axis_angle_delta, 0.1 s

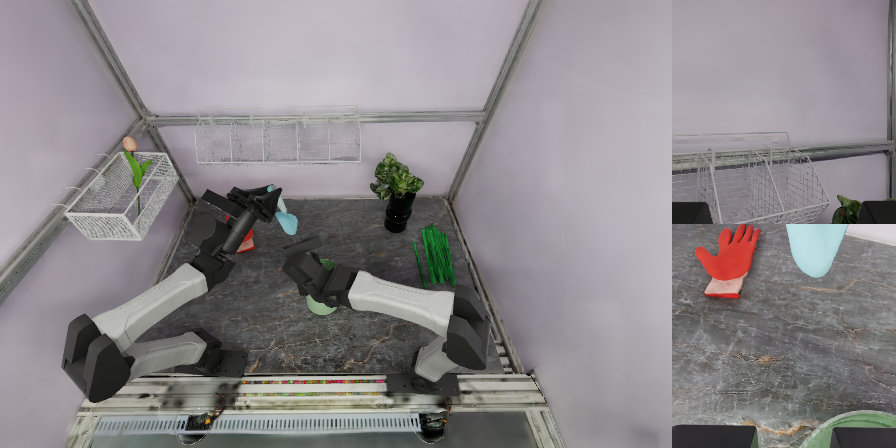R 198 42 166, 67 42 -61, 51 -86 -4, 7. L 342 125 377, 82 -42 38, -46 -89 2, 21. Camera -180 -79 875, 64 5 -77, 7 -100 -1

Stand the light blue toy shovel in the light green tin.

right position: 0.2 -0.9 -1.6; rotation: -0.79 -0.52 -0.32 3.2; gripper: 0.0
left position: 0.1 0.1 -0.2; rotation: 0.25 0.80 0.55 0.5; gripper: 0.0
